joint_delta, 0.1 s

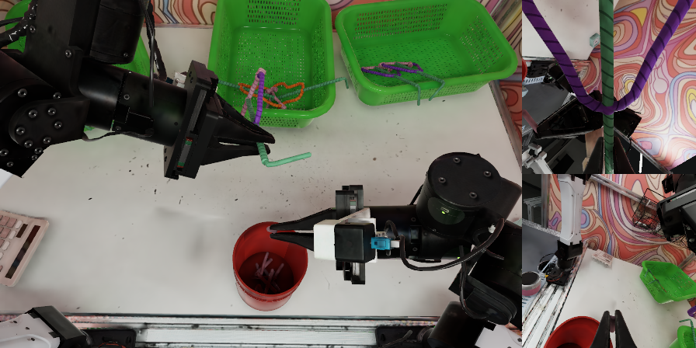R joints 49 46 39 -8 -36 -33, 117 -24 284, 7 98 -19, 92 1 40, 5. L joints -37 77 87 -50 49 -92, 192 4 358, -3 -91 -42, 54 -37 76, 7. Camera -16 15 690, 45 -3 -89, -1 -100 3

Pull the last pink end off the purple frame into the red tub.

R524495485450557548497 L506516499486469497498
